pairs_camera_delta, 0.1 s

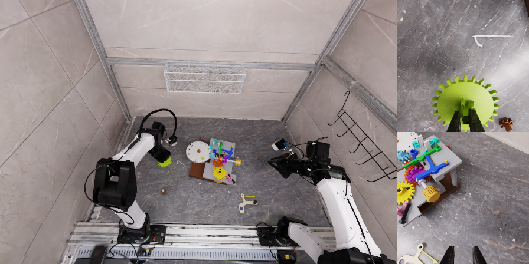R 334 134 725, -46 -1 89, 80 -45 41, 20. L -184 142 848, 7 53 84, 78 50 -38, 10. Camera 849, 3 -65 -76

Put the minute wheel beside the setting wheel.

R: position x=+0 y=+0 z=+0 rotation rx=+0.0 ry=-0.1 rz=+0.0 grip=-1 | L: position x=+25 y=-9 z=-52 rotation rx=-0.8 ry=+0.3 rz=-0.1 grip=-10
